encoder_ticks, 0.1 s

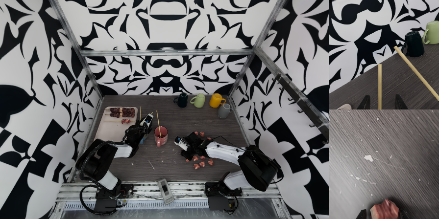R joints 39 83 36 -19 -6 -15, 216 -102 20, 24 35 -91, 82 -57 0, 38. L joints -26 92 28 62 -3 22, 390 120 171, 91 -40 -6, -40 -84 -38, 32. Camera -128 41 909, 62 -2 -78, -2 -100 1
2497,2992,2455,1829,1974,1883,38,1754,3095,2366,2751,2009,2298,32

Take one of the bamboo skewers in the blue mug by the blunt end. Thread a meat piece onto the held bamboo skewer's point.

2495,3002,2455,1831,1975,1880,37,1757,3106,2374,2765,2012,2304,32
